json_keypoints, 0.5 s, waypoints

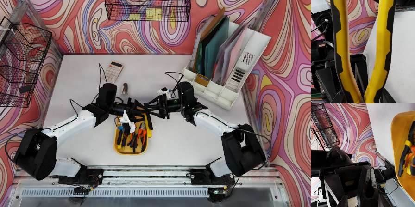R 260 -8 192, -2 98 -21, -30 -20 -93, 36. L 229 0 195, -11 -97 -22, -34 25 -91, 40. Camera -110 -45 933, 47 0 -88, 0 -100 0
{"right": {"points": [261.9, -125.6, 217.1, 268.4, -2.5, 218.3, 251.5, -13.9, 166.1]}, "left": {"points": [242.4, 116.3, 221.9, 218.7, 7.4, 168.2, 239.0, -7.3, 222.5]}}

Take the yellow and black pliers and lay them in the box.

{"right": {"points": [276.9, -184.6, 227.3, 292.5, -64.1, 206.5, 270.9, -82.8, 158.1]}, "left": {"points": [254.1, 172.4, 234.5, 260.6, 61.9, 187.2, 273.9, 58.3, 201.6]}}
